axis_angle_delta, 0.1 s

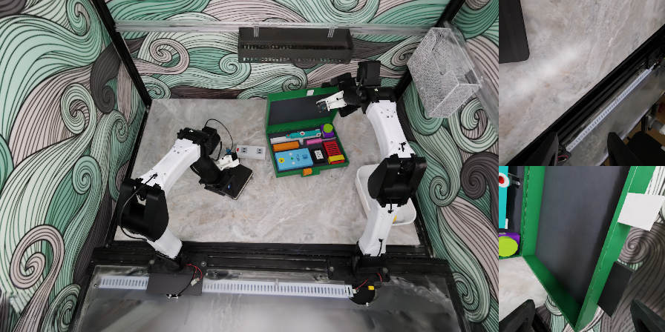R 562 -238 253, 71 25 -66, 56 38 74, 90. L 204 137 152, -30 -48 -82, -34 -75 57, 45. Camera -159 45 956, 50 3 -86, 3 -100 -1

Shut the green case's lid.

right position: 1.9 0.3 -0.3; rotation: -0.22 0.90 -0.37 1.4; gripper: 9.0
left position: 0.0 0.0 0.0; gripper: 4.5
